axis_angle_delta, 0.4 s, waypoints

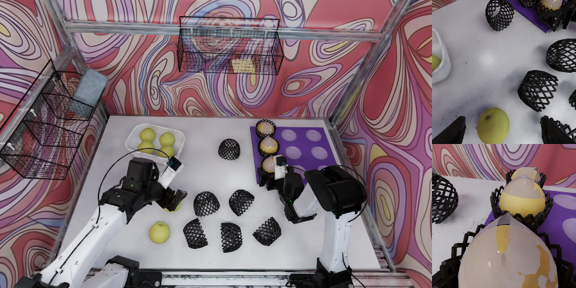R 426 -193 36, 93 24 -30, 25 -97 0, 95. L 266 176 159, 53 -48 -70, -66 -75 2, 83. Camera -121 54 886, 62 -2 -78, 1 -100 3

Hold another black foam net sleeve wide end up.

right position: -2.7 -0.8 0.1; rotation: -0.09 0.81 0.57 0.2; gripper: 9.5
left position: -1.8 2.7 -2.7; rotation: 0.37 0.42 0.83 10.1; gripper: 8.4
